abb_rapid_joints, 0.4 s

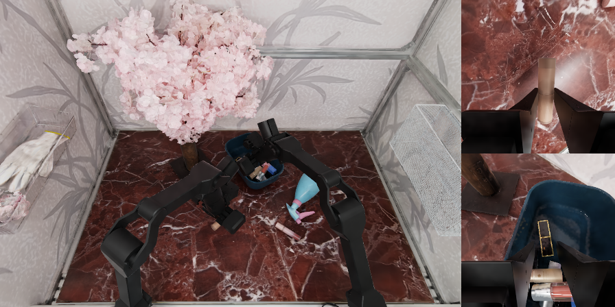R joints 25 134 114 -34 -12 -15, 525 -23 84, 44 42 -79, 69 -72 0, 29. L joints -35 105 81 -62 8 8, 275 81 83, -3 -16 -99, -68 -72 14, 16. Camera -113 56 874, 64 -1 -77, 0 -100 1
T_ROB_R: MoveAbsJ [25.0,134.3,114.2,-33.8,-11.5,-15.0], vmax, fine, tool0;
T_ROB_R: g_MoveTo 29.3;
T_ROB_L: MoveAbsJ [-35.2,105.1,81.2,-61.8,8.4,7.9], vmax, fine, tool0;
T_ROB_L: g_MoveTo 16.0;

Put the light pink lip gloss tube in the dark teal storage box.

T_ROB_R: MoveAbsJ [25.1,129.1,109.8,-34.9,-11.4,-15.1], vmax, fine, tool0;
T_ROB_R: g_MoveTo 30.7;
T_ROB_L: MoveAbsJ [-34.1,105.2,87.2,-67.8,8.4,8.9], vmax, fine, tool0;
T_ROB_L: g_MoveTo 3.2;
